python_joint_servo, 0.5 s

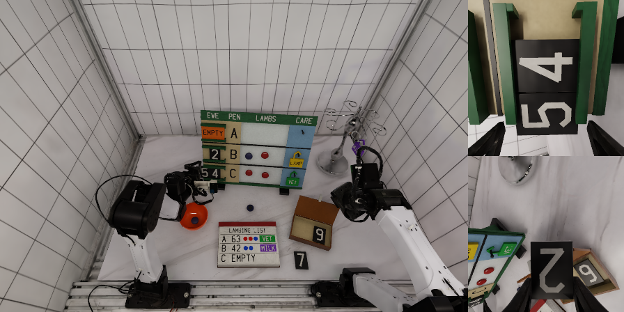R joints 1 59 52 -53 1 61, 256 -301 174, 49 0 -87, -76 -49 -43, 43. L joints -9 108 34 57 11 89, 444 206 87, 90 -33 -30, -31 2 -95, 88. Camera -142 57 885, 65 0 -76, 0 -100 -1
right.servo_j([0.022, 1.031, 0.907, -0.918, 0.015, 1.072])
right.gripper.move(0.043)
left.servo_j([-0.149, 1.888, 0.590, 1.001, 0.194, 1.550])
left.gripper.move(0.088)

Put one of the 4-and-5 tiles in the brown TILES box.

right.gripper.move(0.033)
left.servo_j([-0.147, 1.892, 0.590, 1.003, 0.206, 1.553])
left.gripper.move(0.051)
